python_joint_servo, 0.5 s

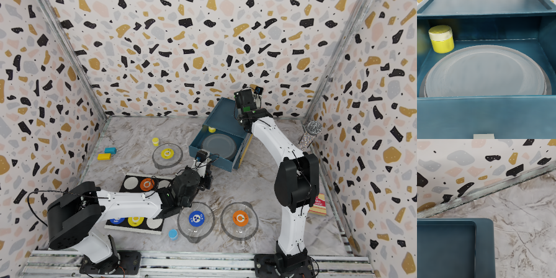R joints 19 114 105 -35 34 27, 532 -225 235, 74 -34 -58, -41 -91 2, 14. L joints -61 91 45 31 -34 -8, 306 -31 192, 89 -40 -21, -41 -91 0, 14. Camera -139 -43 866, 64 1 -77, 2 -100 0
right.servo_j([0.329, 1.985, 1.829, -0.616, 0.590, 0.479])
right.gripper.move(0.014)
left.servo_j([-1.058, 1.585, 0.786, 0.548, -0.597, -0.140])
left.gripper.move(0.014)

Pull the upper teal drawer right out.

right.servo_j([0.326, 1.990, 1.828, -0.607, 0.588, 0.476])
right.gripper.move(0.000)
left.servo_j([-1.177, 1.378, 0.637, 0.445, -0.715, -0.193])
left.gripper.move(0.000)
